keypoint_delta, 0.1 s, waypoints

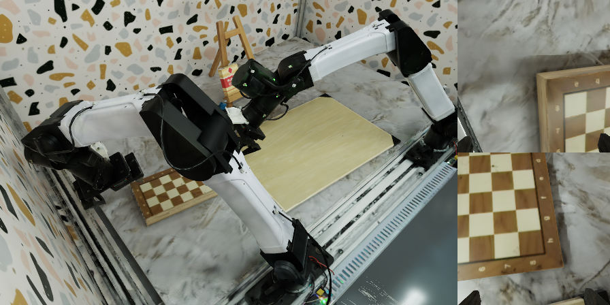R -2 565 606, -61 77 -21, -38 -5 92, 80. L -249 568 464, 14 93 35, 86 -29 43, 95. Camera 637, 0 70 72, 100 0 0

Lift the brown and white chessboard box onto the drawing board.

R501508492520500486506510490 L506513497520488496515500517
